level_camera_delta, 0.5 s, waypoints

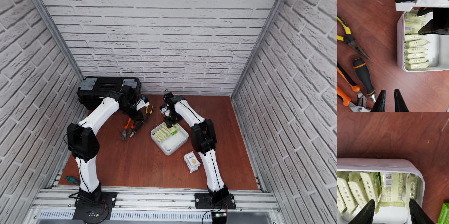R 32 828 540, -9 99 6, 76 3 65, 49. L -155 743 524, 43 89 12, 64 -21 -74, 16. Camera 900, 1 79 61, 100 -1 0

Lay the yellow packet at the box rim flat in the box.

R504498505502503498501 L500500500500500500499
